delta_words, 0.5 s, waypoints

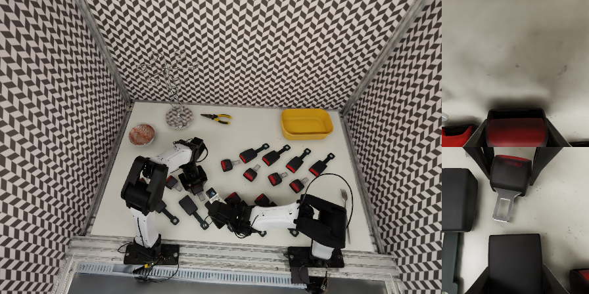R -18 951 291, -42 77 48, 76 0 65, 49. L -103 952 383, 12 97 -22, 88 0 48, 50. Camera 971, 0 85 53, 100 0 0

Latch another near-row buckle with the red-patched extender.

R right 0 close 15 L right 6 up 2 near 4 ccw 12 tipright 1 close 16
